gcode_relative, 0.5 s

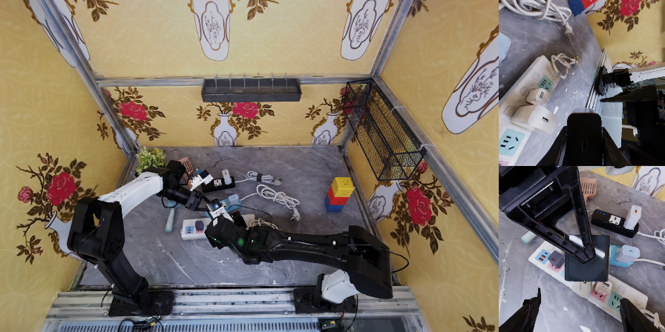R 211 42 180, 68 44 -59, 56 -83 3, 77. L 269 77 178, -21 -87 -44, -51 -29 81, 28. Camera -134 -62 882, 65 0 -76, -1 -100 -1

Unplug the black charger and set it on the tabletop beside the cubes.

T1 G91 G1 X-0.3 Y0.1 Z-0.3 A0.1 B0.1 C-0.1 S77.7
T2 G91 G1 X0.3 Y-0.5 Z-0.4 A0.0 B-0.4 C-0.1 S0.0
